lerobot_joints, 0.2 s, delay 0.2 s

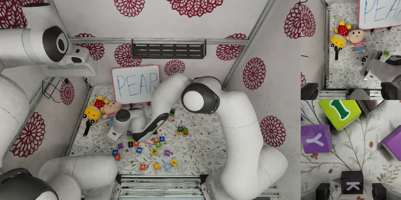R joints 27 48 32 -110 -65 159 -89, 301 262 32, 14 25 -96, -88 48 0, 52. L joints 4 -40 6 -136 3 96 52, 331 374 466, 0 0 -100, 1 -100 0, 78. Camera -125 62 888, 64 -1 -77, 0 -100 0
{"right_j1.pos": 27.4, "right_j2.pos": 48.3, "right_j3.pos": 31.8, "right_j4.pos": -109.8, "right_j5.pos": -65.4, "right_j6.pos": 159.1, "right_j7.pos": -89.4, "right_grip.pos": 66, "left_j1.pos": 4.3, "left_j2.pos": -40.2, "left_j3.pos": 5.5, "left_j4.pos": -136.4, "left_j5.pos": 3.4, "left_j6.pos": 96.0, "left_j7.pos": 52.3, "left_grip.pos": 100}

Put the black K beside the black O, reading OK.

{"right_j1.pos": 27.3, "right_j2.pos": 48.6, "right_j3.pos": 31.9, "right_j4.pos": -109.4, "right_j5.pos": -65.4, "right_j6.pos": 159.3, "right_j7.pos": -90.0, "right_grip.pos": 69, "left_j1.pos": 4.3, "left_j2.pos": -40.2, "left_j3.pos": 5.5, "left_j4.pos": -136.4, "left_j5.pos": 3.4, "left_j6.pos": 96.0, "left_j7.pos": 52.3, "left_grip.pos": 100}
